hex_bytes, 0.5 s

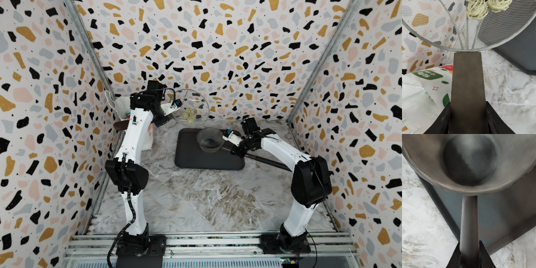R 178 765 524, -40 87 27, 57 1 82, 18. L -180 603 603, -1 84 55, 52 47 -71, 37. Camera 901, 1 77 64, 100 -2 0

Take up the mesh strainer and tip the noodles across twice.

8307947FD7F47F87E5FFF8157E78258297F8877FFF
